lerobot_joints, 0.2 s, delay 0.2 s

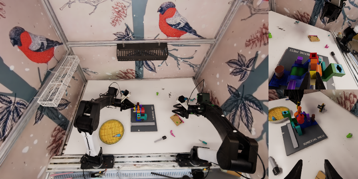R joints -9 72 48 -39 -54 -58, 282 -210 180, 37 77 -53, 90 -44 -1, 35. L joints -11 109 66 -23 75 46, 336 75 146, -8 -97 -24, -94 -1 34, 10. Camera -119 63 883, 64 0 -77, -2 -100 -1
{"right_j1.pos": -8.7, "right_j2.pos": 72.3, "right_j3.pos": 47.5, "right_j4.pos": -38.6, "right_j5.pos": -54.3, "right_j6.pos": -58.4, "right_grip.pos": 39, "left_j1.pos": -11.3, "left_j2.pos": 109.3, "left_j3.pos": 65.9, "left_j4.pos": -23.4, "left_j5.pos": 74.7, "left_j6.pos": 46.0, "left_grip.pos": 12}

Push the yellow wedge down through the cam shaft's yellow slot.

{"right_j1.pos": -8.7, "right_j2.pos": 72.3, "right_j3.pos": 47.5, "right_j4.pos": -38.6, "right_j5.pos": -54.3, "right_j6.pos": -58.4, "right_grip.pos": 40, "left_j1.pos": -11.3, "left_j2.pos": 110.0, "left_j3.pos": 68.0, "left_j4.pos": -26.7, "left_j5.pos": 75.4, "left_j6.pos": 45.1, "left_grip.pos": 5}
